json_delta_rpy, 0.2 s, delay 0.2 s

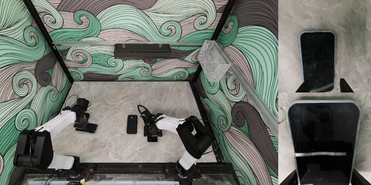R 222 -145 16, 12 -1 -99, -2 -100 1, 74. L 271 319 78, 24 23 -94, 97 -16 21, 44. Camera -137 -51 883, 65 0 -76, 0 -100 0

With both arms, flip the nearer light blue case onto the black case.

{"right": {"position": {"x": 1.0, "y": 2.8, "z": 25.4}, "rotation": {"roll": 4.7, "pitch": -3.7, "yaw": 0.0}, "grip": 0.60}, "left": {"position": {"x": 1.1, "y": -18.1, "z": 10.8}, "rotation": {"roll": -4.4, "pitch": -4.1, "yaw": -4.6}, "grip": 0.70}}
